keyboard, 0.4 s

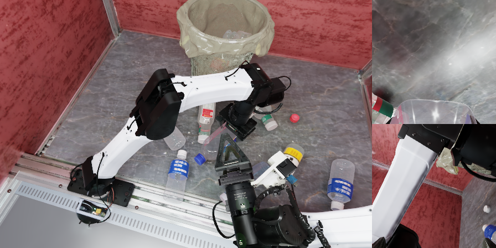R 96 439 213, -15 -10 98, 30 94 14, 82. L 150 635 355, -8 100 -1, 69 4 -73, 59. Camera 701, 0 85 52, 100 0 0

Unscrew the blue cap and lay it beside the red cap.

R> d14 f2 w9 i1 L> r50 w11 i1 q6 l8 x27
